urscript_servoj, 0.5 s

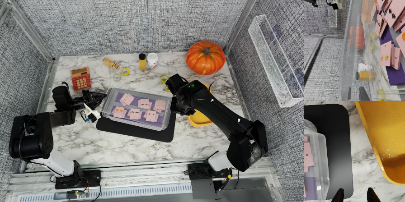R joints 29 86 70 -66 8 45, 262 -188 131, 19 -6 -98, -29 -96 0, 28. L joints 5 100 38 42 78 106, 348 175 152, 28 -96 -7, -9 5 -99, 12. Camera -87 -25 889, 47 -3 -88, -6 -100 0
servoj([0.5085, 1.5004, 1.2222, -1.1502, 0.1416, 0.7851]) # right
rq_move(179) # right
servoj([0.0946, 1.7472, 0.6585, 0.7277, 1.3660, 1.8440]) # left
rq_move(221) # left

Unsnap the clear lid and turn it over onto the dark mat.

servoj([0.5035, 1.4834, 1.2222, -1.1677, 0.1379, 0.7750]) # right
rq_move(180) # right
servoj([0.0998, 1.7325, 0.6685, 0.7609, 1.3871, 1.8451]) # left
rq_move(255) # left
